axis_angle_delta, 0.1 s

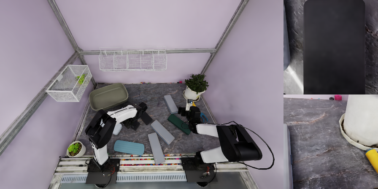R 389 -317 83, 90 -14 -41, -11 -99 8, 89. L 294 159 44, 22 36 -91, 82 -57 -3, 89. Camera -53 57 795, 63 0 -77, -1 -100 -1

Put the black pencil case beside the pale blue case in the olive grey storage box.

left position: 0.2 -0.1 -2.4; rotation: -0.60 -0.79 0.14 1.0
